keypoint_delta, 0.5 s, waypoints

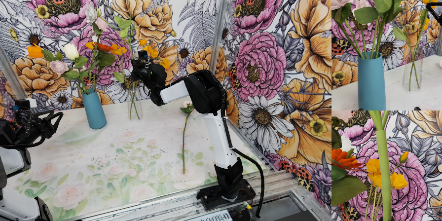R -155 278 809, -59 -40 70, 78 -9 61, 4. L -424 389 534, 35 -8 93, 93 -2 -36, 45. Camera 633, 0 57 82, 100 0 0

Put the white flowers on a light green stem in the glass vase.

R485557505497519506490518500 L500500500504500498496500501
